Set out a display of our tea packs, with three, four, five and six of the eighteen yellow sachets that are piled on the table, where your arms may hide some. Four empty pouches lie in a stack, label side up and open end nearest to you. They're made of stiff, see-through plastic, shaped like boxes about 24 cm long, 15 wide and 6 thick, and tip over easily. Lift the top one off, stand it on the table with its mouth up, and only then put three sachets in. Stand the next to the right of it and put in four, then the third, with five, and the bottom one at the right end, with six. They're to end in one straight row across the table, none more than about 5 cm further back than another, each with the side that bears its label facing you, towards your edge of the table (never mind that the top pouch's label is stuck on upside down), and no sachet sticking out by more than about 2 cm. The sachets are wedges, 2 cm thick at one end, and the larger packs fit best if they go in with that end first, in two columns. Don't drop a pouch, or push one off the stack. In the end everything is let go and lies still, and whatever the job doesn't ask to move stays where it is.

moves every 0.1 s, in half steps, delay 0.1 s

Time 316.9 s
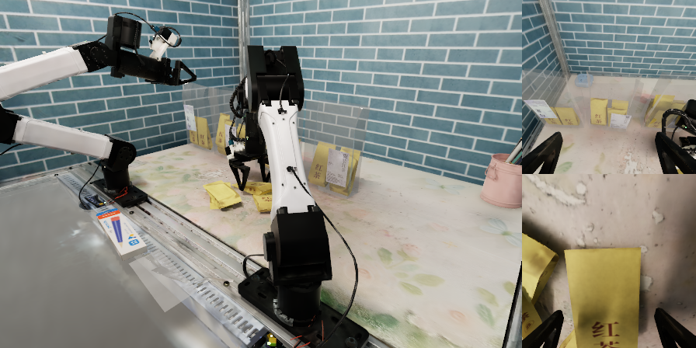C523 R494589445495599490571511570089 L447521485565526571574495433092

hold
R501498501
R501496501
R501496501501500499460
R501496501501500499460
R501496501501500499469
R501496501501500499486
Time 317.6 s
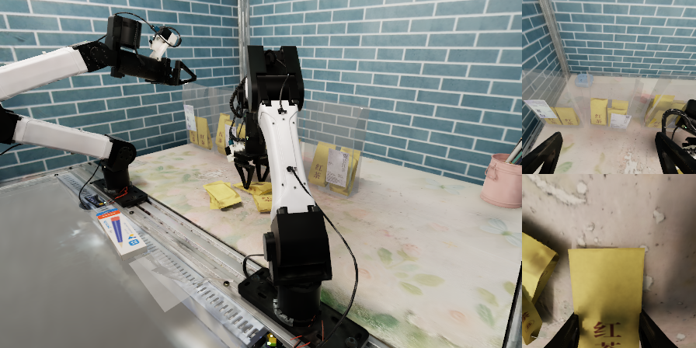C523 R494589445495599490571511570052 L447521485565526571574495433092

R501496501501500499489
R501496501501500499490
R501496501501500499490
R501496501501500499490
R501474501506500500490
R501452501511500500490
R501422504524504499490
R503392506535508497490
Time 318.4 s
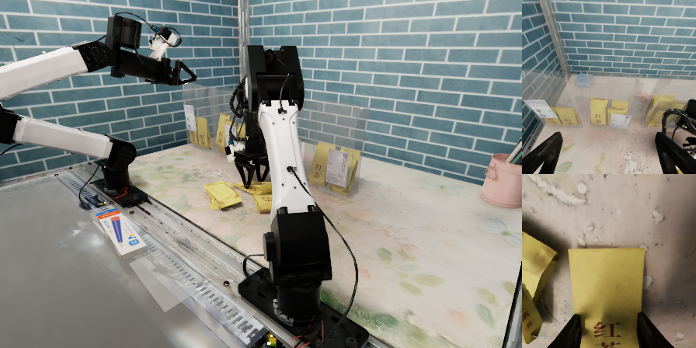C523 R495587444495599491571510570050 L447521485565526571574495433092

R503382511548514496490
R502386523557520493490
R505404526560524493490
R509416530561526495490
